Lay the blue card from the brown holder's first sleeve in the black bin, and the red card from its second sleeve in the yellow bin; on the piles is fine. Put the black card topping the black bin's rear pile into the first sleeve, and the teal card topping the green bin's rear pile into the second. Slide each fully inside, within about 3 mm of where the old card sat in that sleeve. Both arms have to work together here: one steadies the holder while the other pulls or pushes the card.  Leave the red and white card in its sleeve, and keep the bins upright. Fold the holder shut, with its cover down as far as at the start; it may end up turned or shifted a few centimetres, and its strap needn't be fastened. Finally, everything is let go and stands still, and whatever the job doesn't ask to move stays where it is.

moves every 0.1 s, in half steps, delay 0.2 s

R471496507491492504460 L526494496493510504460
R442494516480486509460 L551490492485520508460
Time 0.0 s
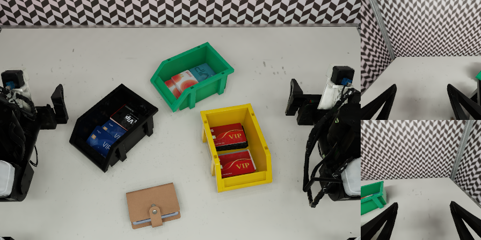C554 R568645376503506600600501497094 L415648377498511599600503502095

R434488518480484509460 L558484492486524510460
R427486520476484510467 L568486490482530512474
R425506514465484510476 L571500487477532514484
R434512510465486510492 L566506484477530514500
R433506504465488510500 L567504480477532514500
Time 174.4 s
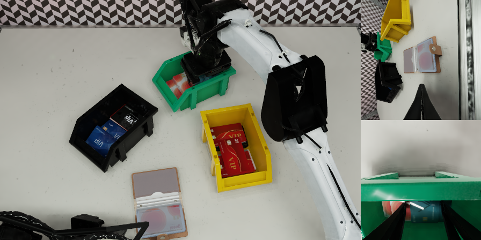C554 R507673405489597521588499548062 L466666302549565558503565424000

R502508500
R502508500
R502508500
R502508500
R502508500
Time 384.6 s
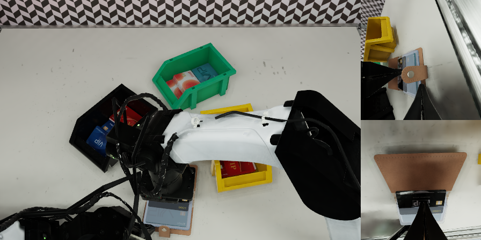C554 R488677322505600506599496486000 L479678306563566541481565426000

R493480489500500508500 L487514497
R494482491499500506500 L487514497
R495488495 L489514497499500506500
R497496497 L489514497499500506500
L489514497499500506500
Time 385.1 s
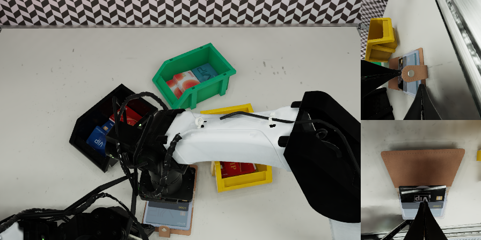C554 R487675321503600507599498486000 L478678306565564541483565426000

L489514497498500507500
L489514497498500509500
L489514497498500509500
L489514497498500507500
L489514497498500507500
L491512496499500506500
L491512496499500506500
L491510498
L491510498
R502510500 L491510498
R501518498 L491510498
R501526498 L491508498
R501530498 L491510498
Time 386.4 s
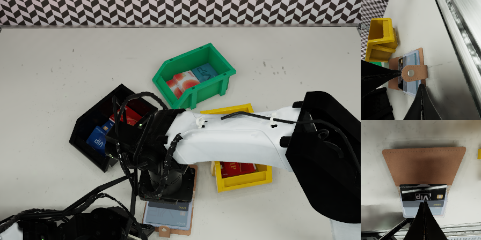C554 R487674321502600506599499486000 L478678306565564541483566427000

R500532500 L491510496
R500534500 L491510498
R502532500 L491510498
R502536500 L491512498499500506500
R502538500 L491510496499500506500
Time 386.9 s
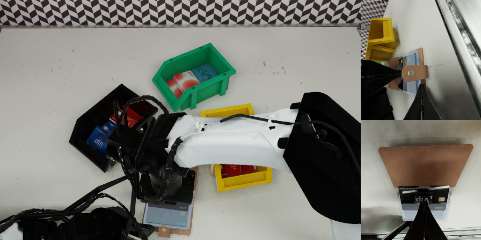C554 R487677321501600507599500486000 L478678306565564541483566427000

R504538499 L493510496
R504538499 L491508498
R503536497 L491510498
R505536497 L491510498
R505536497 L491510498
R505536497 L491510498
R505536497 L491510498
R506536499 L491510498
R505536497 L491508498
R506540492 L491508498
R505542486495500497500 L491510498
R507544480495500497500 L491510498
R508546473493500496500 L491510498
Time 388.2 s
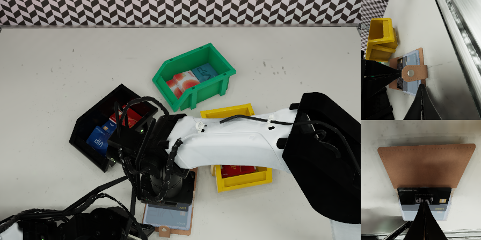C554 R487677321500600507599501486000 L478678306565564541483566427000

R506546466491500496500 L491510498
R505546460486498495500 L491510498
R504546450483498496500 L491510498
R506546441480498495500 L491508498
R505546435478498495500 L491510498
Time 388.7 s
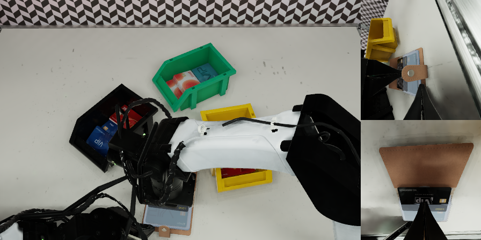C554 R487677320499600510599502485000 L478678306565564541483566427000

R506546431476498495500 L491510498
R508546432474498496500 L491510498
R510546432472498496500 L491508498
R511546434472498494500 L491510498
R513546435474498494500 L491510498
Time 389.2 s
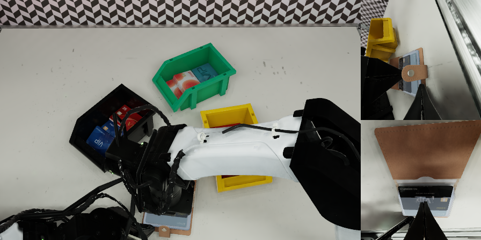C554 R486677316498600509599503485000 L478678306565564541483566427000

R513546435473496492500 L491510498
R515546433473496492500 L491508498
R516544439473496492500 L491510498
R517544444475498492500 L491510498
R519544450477498491500 L491510498
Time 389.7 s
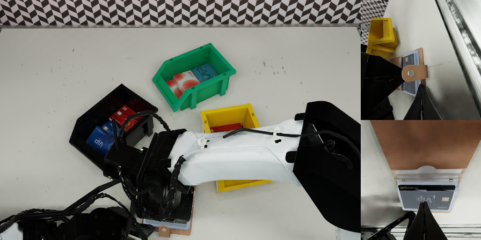C554 R485677313496600505599505485000 L478678306565564541483566427000

R519544452479498489500 L491510498
R519544452479496489500 L491510498
R520544454479496489500 L491510498
R518544455479496491500 L491508498
R518544455479496491500 L491508498
R520544454479496489500 L491510498
R520544456479496489500 L491510498
R513528470487496489500 L491510498
R508510484495496487500 L491510498
R509500486497496486500 L491510498
R508490492497498488500 L491510498
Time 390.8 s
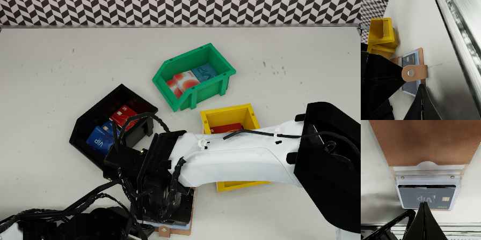C554 R485677311496600504599505485000 L478678306565564541483566427000

R507484502500500492500 L491508498
R508480508502500491500 L491510498
R508468535501500494500 L491510498
R509454564499500494500 L491510498
R511464588495504495500 L491508498
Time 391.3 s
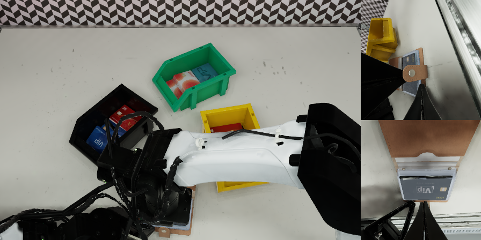C554 R484673309499600502599501487000 L478678306565564541483566427000

R515484597492506494500 L491510498
R519512563489502490500 L491510498
R519522555487500489500 L491510498
R514518558486500491500 L492510500
R505512554488500495500 L491510498
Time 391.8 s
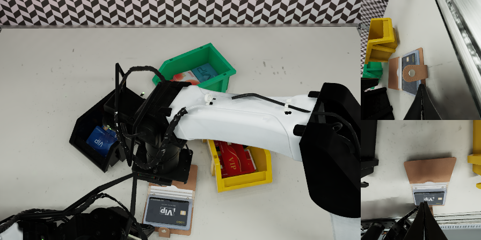C554 R484665326497600502598503480000 L478678306565564541483566427000

R508518560489504497500 L491508498
R511528555486504495500 L492508500
R506532560485506496500 L491510498
R504534561485506496500 L491510498
R509530545486504495500 L491508498
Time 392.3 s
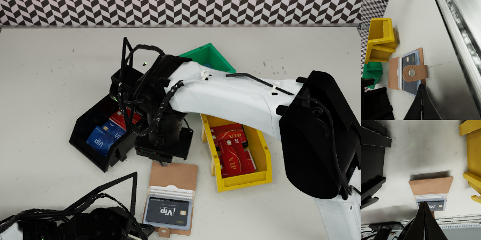C554 R484665338497600497597502476000 L478678306565564541483566427000

R511536522486500495500 L491510498
R510542506489496497500 L491510498
R504550501489496497500 L491510498
R505554503491496496500 L491508498
R505552505491498496500 L491510498
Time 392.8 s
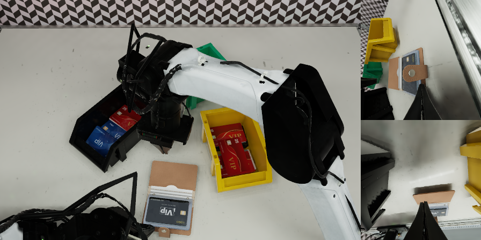C554 R485667345496600493596501471000 L478678306565564541483566427000

R505550503493498498500 L491510498
R507550502495498497500 L491510498
R507548502495498497500 L491510498
R505546503495498497500 L491510498
R505548503 L491510498
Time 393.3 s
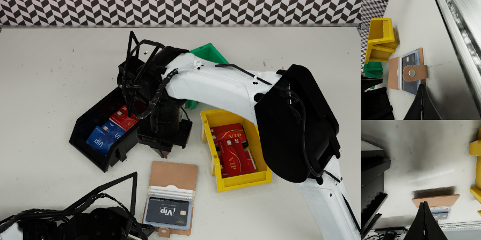C554 R484671345497600491596501472000 L478678306565564541483566427000

R507550502495498497500 L491508498
R509546502495498495500 L491508498
R507540502495498497500 L491510498
R507536502495498497500 L491510498
R507534502495498497500 L491510498
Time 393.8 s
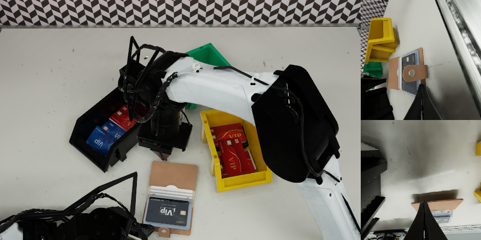C554 R484673345496600491596501472000 L478678306565564541483566427000

R507532502495498495500 L491510498
R509530502495498495500 L491510498
R506520501 L491510498
R502506501 L491510498
L491508498
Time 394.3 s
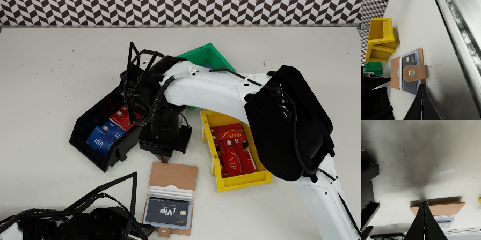C554 R485677345498599489596499473000 L478678306565564541483566427000

L492508500
L491510498
L491510498
L491510498
R501502494 L491510498
R501502487 L491510498
R500502484 L492508500
R501500479 L492508500
R501490477 L493508498
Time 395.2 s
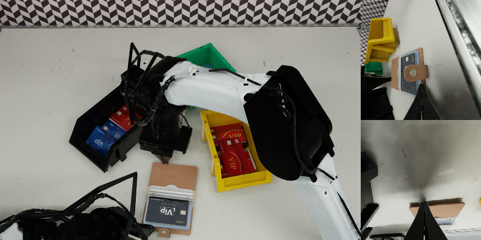C554 R485678345498599489596499473000 L478678306565563542483566427000

R500482475 L493508498
R501476471 L493508498
R501470469 L494508499
R499464463 L493508498
R500460457 L494506499
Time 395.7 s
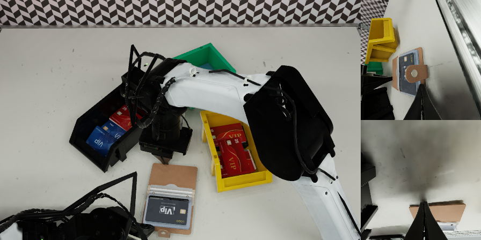C554 R485679345497599490596500473000 L478678306565563542483566427000

R499456453 L494506499
R499450455 L494506499
R498448457 L495508497
R496448460 L495508497
R495446464503502505500 L495506497
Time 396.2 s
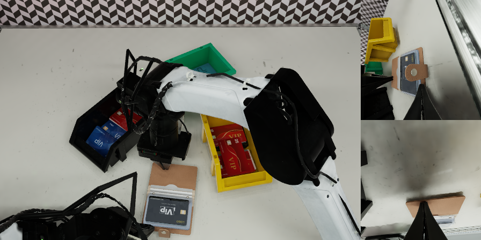C554 R485677341500599489597497474000 L478678306565564542483566427000

R493450473503502505500 L496506499
R492450477506504507500 L496506499
R493450479506504507500 L496506499
R492450477506504507500 L496506499
R490448478506502507500 L496506499
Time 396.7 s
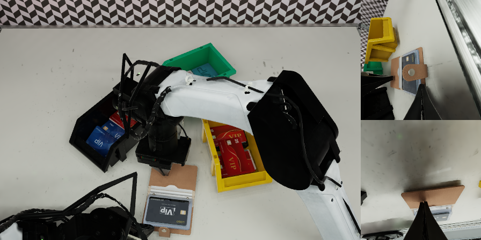C554 R485676336501599488597495474000 L478678306565564542483566427000

R491452482506502507500 L496506499
R495456487506502507500 L496506499
R497458488505502505500 L496506499
R496458491505502505500 L496506499
R496458493506502507500 L496506499
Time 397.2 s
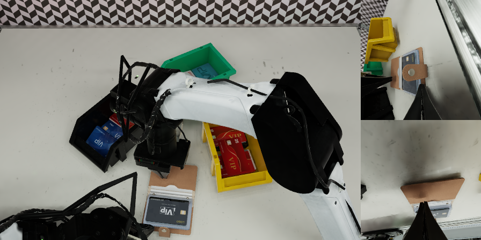C554 R484674334501599488597496474000 L478678306565564542483566427000

R496458493506502507500 L496506499
R497462495505502505500 L496506499
R497476497 L496506499
R500494498 L496506499
L496506499
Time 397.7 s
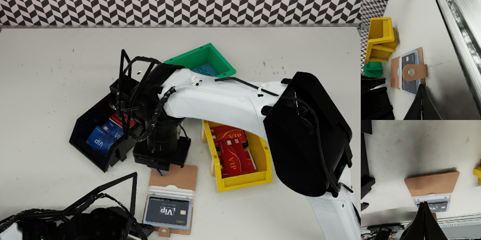C554 R484669333498600490596499473000 L478678306565564542483566427000

R499502504 L496506499
R499502504 L496506499
R499502504 L496506499
R497502503 L496506499
R497502503 L496506499
R497502503 L496506499
R499504502 L496506499
R500504500 L496506499
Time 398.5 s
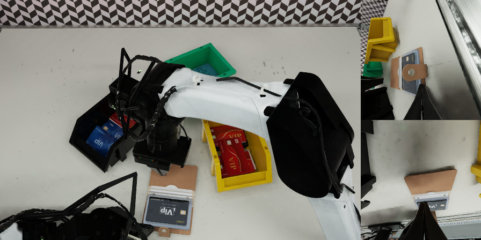C554 R484669333498600491596499473000 L478678306565564542483566427000

R500506500 L496506499
R500506500 L496506499
R500506500 L496506499
R500506500 L496506499
R500504500 L496506499
R500504500 L496506499
R500504500 L496506499
R502506518 L496506499
R505506536500498500500 L496506499
R508504551 L496506499
R516502558500496500500 L496506499
R518506549 L496506499
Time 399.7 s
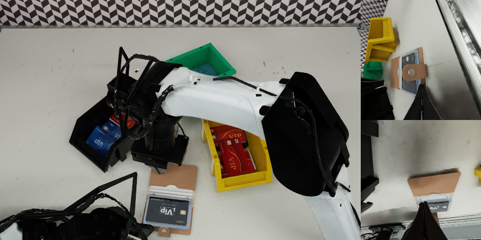C554 R483669335498600491596500473000 L478678306565564542483566427000

R517514537498494499500 L496506499
R513520528497494497500 L496506499
R511522528497496497500 L496506499
R509512518 L496506499
R509512510 L496506499
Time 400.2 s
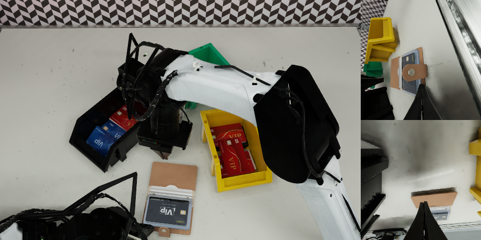C554 R485672345498600491596500473000 L478678306565564542483566427000

R508514506 L496506499
R508518506 L496506499
R508524506 L496506499
R510526506 L496506499
R511526503 L496506499
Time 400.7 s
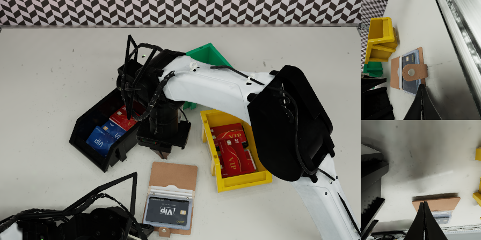C554 R484674346498600491597499474000 L478678306565564542483566427000

R509524502 L496506499
R509524502 L496506499
R509524502 L496506499
R509520502 L496506499
R509516502 L496506499
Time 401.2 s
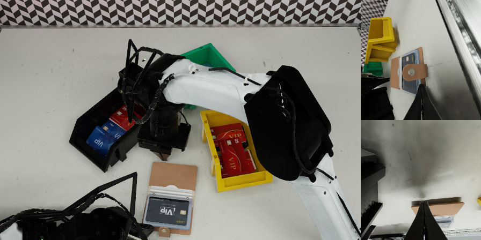C554 R484677346498600491597499474000 L478678306565564542483566427000

R509514502 L496506499
R510512500 L496506499
R510512500 L496506499
R508508500 L496506499
R506504501 L496506499
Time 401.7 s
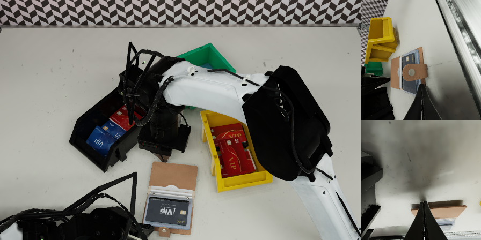C554 R484678346498600491597499474000 L478678306565564542483566427000

L496506499
L496506499
L496506499
L496506499
L496506499
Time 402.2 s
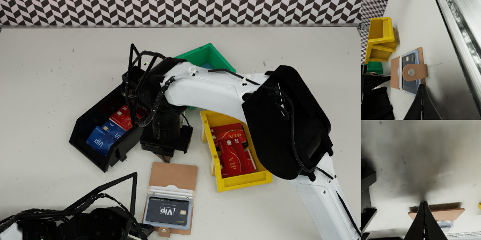C554 R486679347499600491597499475000 L478678306565564542483566427000

R499500494 L496506499
R497500486 L496506499
R498498482 L496506499
R499498478 L496506499
R499494478 L496506499
R499490478 L496506499
R499488478 L496506499
R498484476 L496506499
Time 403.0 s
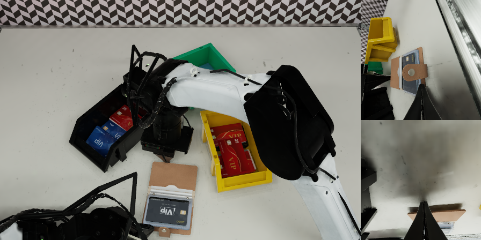C554 R486679347498600492597500475000 L478678306565564542483566427000

R498478474 L496506499
R498474474 L496506499
R499470471 L496506499
R499464469 L496506499
R498460466 L496506499
R497454464 L496506499
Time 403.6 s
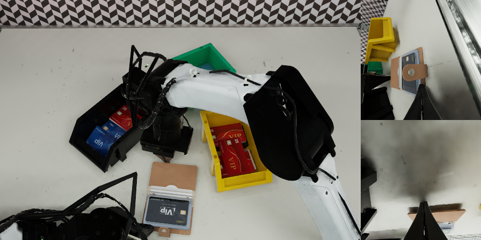C554 R486679347499600493597499474000 L478678306565564542483566427000

R496450460 L496506499
R496446458 L496506499
R496448458494500501500 L496506499
R496452460492500502500 L496506499
R496458460492498502500 L496506499
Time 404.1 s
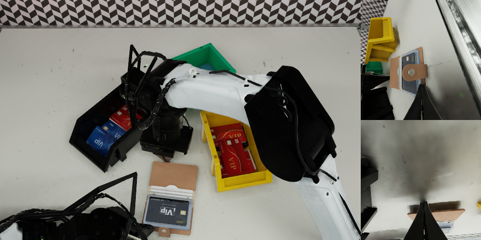C554 R486678346500600494597499474000 L478678306565564542483566427000

R496460460490498502500 L496506499
R494462460490500502500 L496506499
R494462460490500502500 L496506499
R497466462490500502500 L496506499
R496478466490498500500 L496506499
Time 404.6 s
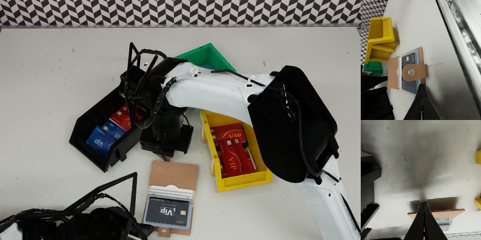C554 R486676346499600495597499474000 L478678306565564542483566427000

R497494472490498500500 L496506499
R499508478490500500500 L496506499
R500514482490500500500 L496506499
R498514484490500500500 L496506499
R499506480490500500500 L496506499
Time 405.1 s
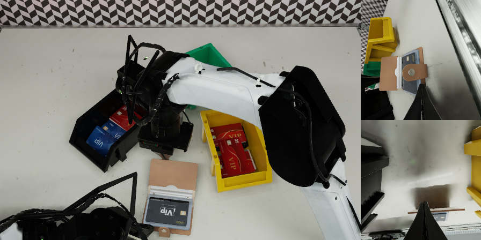C554 R485671344499600496597500474000 L478678306565564542483566427000

R498498476490500500500 L496506499
R498492474492500500500 L496506499
R497486472492498500500 L496506499
R496486460492498500500 L496506499
R494486450492500500500 L496506499
R494496442496498499500 L496506499
R494506442499498496500 L496506499
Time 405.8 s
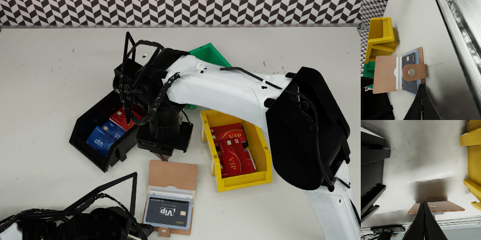C554 R485666340498600494597500475000 L478678306565564542483566427000

R496506468512498497500 L496506499
R496500493523498503500 L496506499
R495498505528496506500 L496506499
R491500514532496507500 L496506499
R486504526532498507500 L496506499
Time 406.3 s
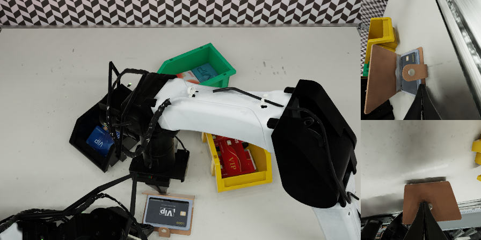C554 R484666321503599485598494482000 L478678306565564542483566427000

R484510535531500507500 L496506499
R486512543531500507500 L496506499
R484512545529500507500 L496506499
R484512545529500507500 L496504499
R484512543529502509500 L496506499
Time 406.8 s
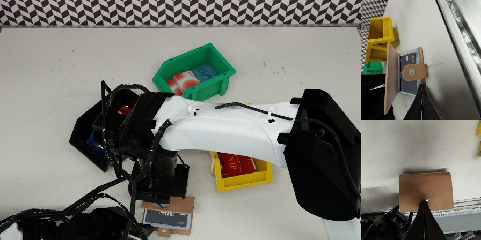C554 R485666314505599489599494487000 L478678306565564542483566427000

R484512543529502509500 L496506499
R482508545527502510500 L496506499
R482504552527502510500 L496506499
R483502556525504510500 L496506499
R485502557525504508500 L496506499
